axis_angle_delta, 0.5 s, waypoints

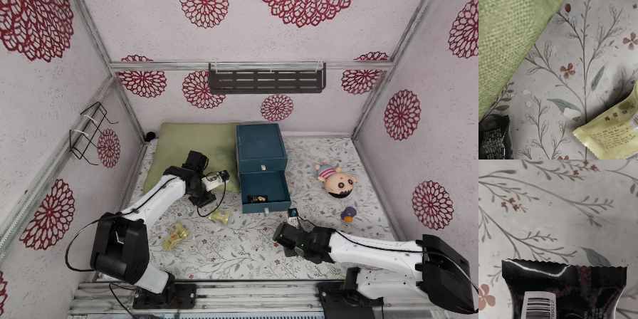R 163 -135 67, 45 2 -89, 12 -99 4, 38. L 323 178 131, 31 -23 -92, -88 -45 -18, 59. Camera -128 58 885, 64 0 -77, -1 -100 -1

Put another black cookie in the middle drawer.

right position: 2.6 2.2 10.3; rotation: -0.05 -0.17 -0.98 22.4; gripper: 3.6
left position: 0.6 8.6 -4.1; rotation: -0.32 -0.65 0.68 15.1; gripper: 6.5
